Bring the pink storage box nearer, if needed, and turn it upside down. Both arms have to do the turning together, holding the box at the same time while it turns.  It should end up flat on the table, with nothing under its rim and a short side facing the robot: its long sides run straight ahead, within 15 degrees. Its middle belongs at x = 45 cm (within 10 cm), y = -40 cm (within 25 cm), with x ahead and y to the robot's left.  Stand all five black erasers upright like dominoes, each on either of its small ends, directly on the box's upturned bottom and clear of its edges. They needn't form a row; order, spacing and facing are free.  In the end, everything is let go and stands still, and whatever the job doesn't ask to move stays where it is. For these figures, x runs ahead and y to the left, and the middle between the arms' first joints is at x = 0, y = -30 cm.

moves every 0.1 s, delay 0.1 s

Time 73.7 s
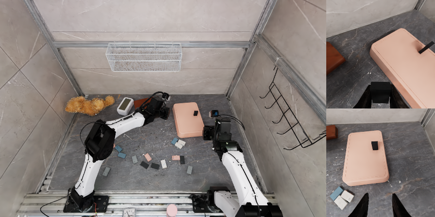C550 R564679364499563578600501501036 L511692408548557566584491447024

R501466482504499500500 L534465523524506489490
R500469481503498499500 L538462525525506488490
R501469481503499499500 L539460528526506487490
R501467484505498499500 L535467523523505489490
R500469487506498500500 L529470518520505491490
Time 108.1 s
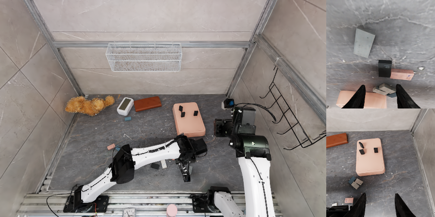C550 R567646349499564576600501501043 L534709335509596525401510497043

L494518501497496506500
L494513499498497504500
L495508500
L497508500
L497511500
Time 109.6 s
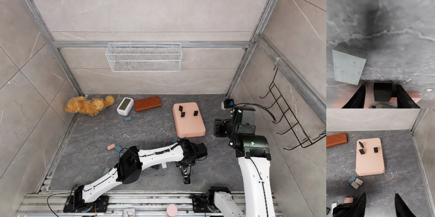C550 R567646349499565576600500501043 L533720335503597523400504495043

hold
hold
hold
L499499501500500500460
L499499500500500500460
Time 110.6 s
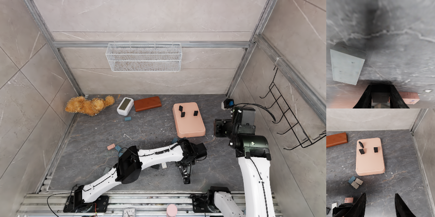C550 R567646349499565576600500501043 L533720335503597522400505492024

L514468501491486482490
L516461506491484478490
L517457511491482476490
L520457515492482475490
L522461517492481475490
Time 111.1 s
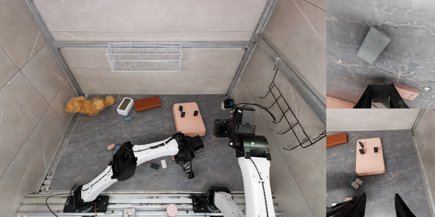C550 R567646349499565576600500501043 L535713337517598513406520472024

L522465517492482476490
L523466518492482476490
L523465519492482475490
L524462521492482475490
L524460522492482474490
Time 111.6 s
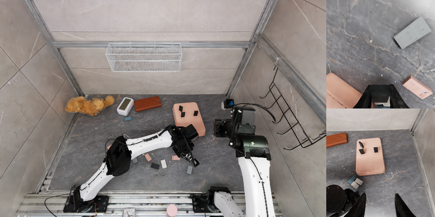C550 R567646349499565576600500501043 L538708345536593509422535447024

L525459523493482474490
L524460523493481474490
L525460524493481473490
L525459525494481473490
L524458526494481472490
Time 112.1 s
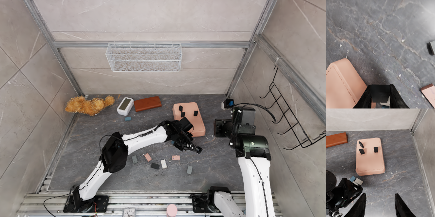C550 R567646349499565576600500501043 L542703353554584510448543426024

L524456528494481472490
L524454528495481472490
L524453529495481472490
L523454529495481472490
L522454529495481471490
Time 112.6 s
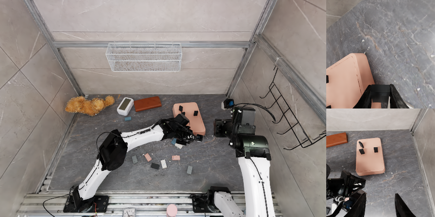C550 R567646349499565576600500501043 L546700362568571518479542412024

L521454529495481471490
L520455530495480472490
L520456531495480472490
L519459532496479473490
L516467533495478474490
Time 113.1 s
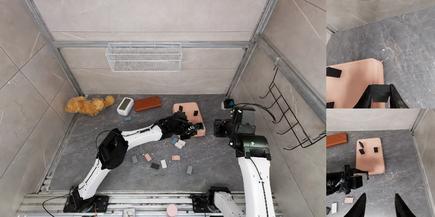C550 R567646349499565576600500501043 L551693371579555528511533406024

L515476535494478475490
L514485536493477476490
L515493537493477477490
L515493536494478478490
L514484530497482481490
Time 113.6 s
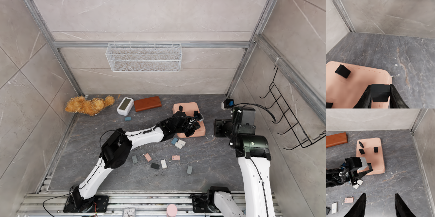C550 R567646349499565576600500501043 L554691379581541542540516410024

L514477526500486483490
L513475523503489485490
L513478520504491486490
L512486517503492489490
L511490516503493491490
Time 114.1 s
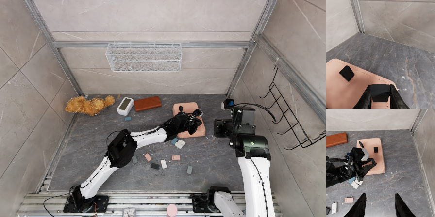C550 R567646349499565576600500501043 L557691386579534551553505415024

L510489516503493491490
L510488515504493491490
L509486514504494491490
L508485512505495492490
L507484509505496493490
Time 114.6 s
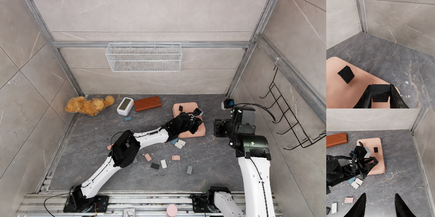C550 R567646349499565576600500501043 L559694389578532554557500418024

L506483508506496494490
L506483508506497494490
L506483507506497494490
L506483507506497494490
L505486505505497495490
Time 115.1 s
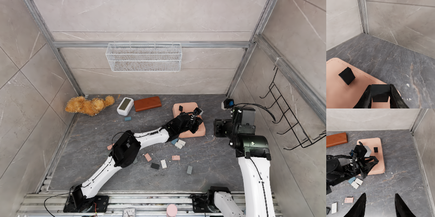C550 R567646349499565576600500501043 L559693390577530556558500419024

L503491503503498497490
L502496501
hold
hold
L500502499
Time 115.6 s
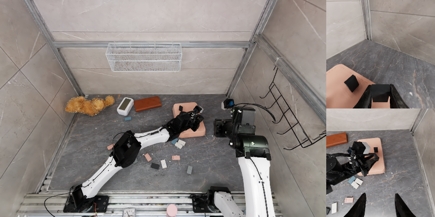C550 R567646349499565576600500501043 L560689392577525559561501421024

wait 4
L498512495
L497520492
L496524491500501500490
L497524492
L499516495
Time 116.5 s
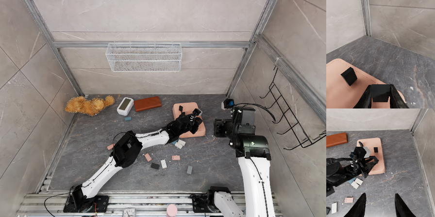C550 R567646349499565576600500501043 L559695391577526559561501420024

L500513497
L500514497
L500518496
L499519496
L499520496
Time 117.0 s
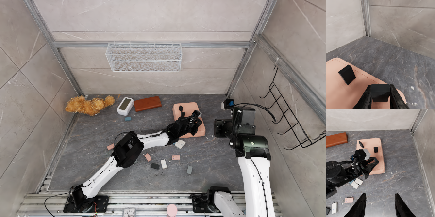C550 R567646349499565576600500501043 L559697391577523559561501420024

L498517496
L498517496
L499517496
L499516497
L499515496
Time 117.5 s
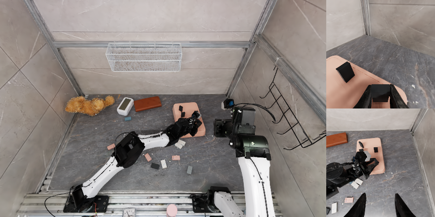C550 R567646349499565576600500501043 L559700390577523559561501420024

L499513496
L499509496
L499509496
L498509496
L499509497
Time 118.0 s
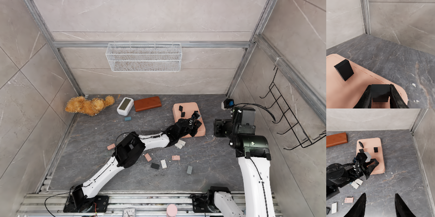C550 R567646349499565576600500501043 L559702390577523559560501420024

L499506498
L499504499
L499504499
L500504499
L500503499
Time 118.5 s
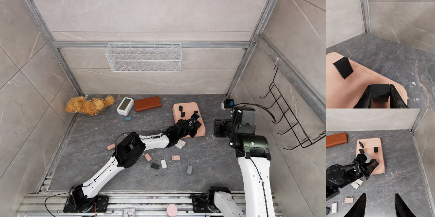C550 R567646349499565576600500501043 L559703390577523559560501420024

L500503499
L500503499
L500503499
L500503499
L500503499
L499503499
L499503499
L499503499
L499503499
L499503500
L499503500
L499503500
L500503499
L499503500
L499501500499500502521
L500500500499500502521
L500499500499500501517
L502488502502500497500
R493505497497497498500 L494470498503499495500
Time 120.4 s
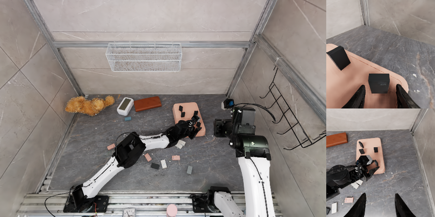C550 R567646349499565576600500501043 L558708389576531558560501420044

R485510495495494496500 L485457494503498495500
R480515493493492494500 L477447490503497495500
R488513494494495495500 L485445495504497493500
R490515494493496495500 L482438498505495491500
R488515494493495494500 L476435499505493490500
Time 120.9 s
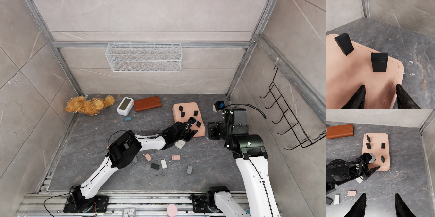C550 R560649347494568573599497511043 L551707383573537557561501421044

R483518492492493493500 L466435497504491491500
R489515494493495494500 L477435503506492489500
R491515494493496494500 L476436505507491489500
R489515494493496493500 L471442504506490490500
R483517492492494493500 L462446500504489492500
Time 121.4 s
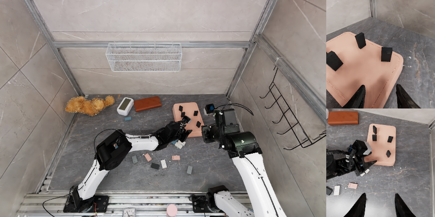C550 R553654345491574566597491522043 L539701378569541560566500425044

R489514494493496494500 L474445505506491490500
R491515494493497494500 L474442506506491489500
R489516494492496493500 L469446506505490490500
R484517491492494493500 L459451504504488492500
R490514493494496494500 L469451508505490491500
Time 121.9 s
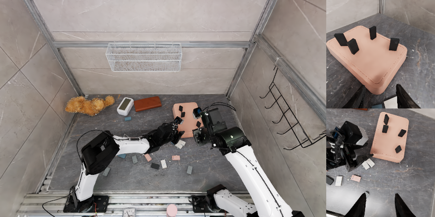C550 R545660343490581558593487534043 L526696373563544564572500430044

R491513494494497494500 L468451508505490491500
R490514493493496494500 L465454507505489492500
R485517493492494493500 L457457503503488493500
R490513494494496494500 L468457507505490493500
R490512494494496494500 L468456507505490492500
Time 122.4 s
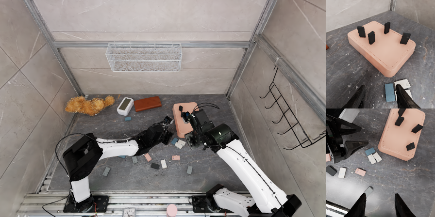C550 R538665341490586550588484545043 L512691370555547569578499438044

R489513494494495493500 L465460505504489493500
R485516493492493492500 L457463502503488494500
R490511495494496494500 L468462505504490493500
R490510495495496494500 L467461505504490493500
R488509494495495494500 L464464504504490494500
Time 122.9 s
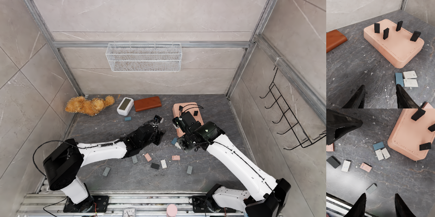C550 R532671339493591541582482555043 L499687367548549572584498445044

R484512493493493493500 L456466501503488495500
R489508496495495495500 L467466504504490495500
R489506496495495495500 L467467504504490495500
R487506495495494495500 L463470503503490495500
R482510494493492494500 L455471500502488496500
